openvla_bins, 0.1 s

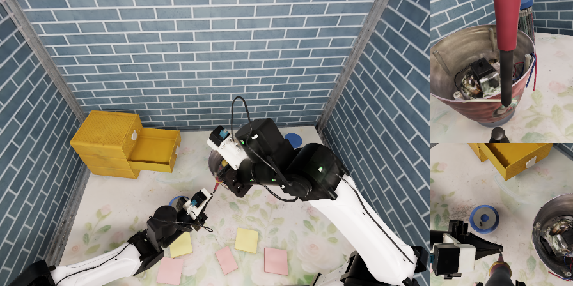R 25 73 565, -53 13 84, 65 -58 50, 22. L -21 177 725, 67 -44 60, 69 67 -28, 2. Camera 861, -1 -65 -76

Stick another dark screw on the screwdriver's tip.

128 128 128 128 128 128 0 129 127 125 128 128 128 0
